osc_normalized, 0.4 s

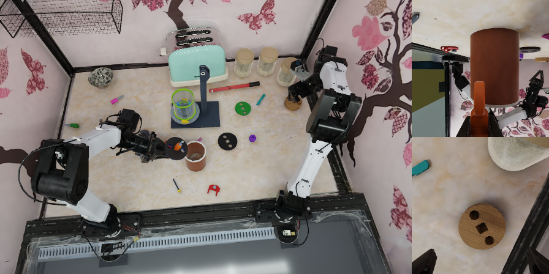R 458 -464 89, 28 9 -96, 38 -93 2, 95. L 219 82 112, -22 -88 -42, 97 -24 0, 14. Camera -133 -28 915, 45 -3 -89, -8 -100 -1

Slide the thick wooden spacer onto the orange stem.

[0.005, -0.004, -0.001, -0.006, -0.008, 0.004, -1.00, 0.000, 0.000, 0.000, 0.000, 0.000, 0.000, 1.00]
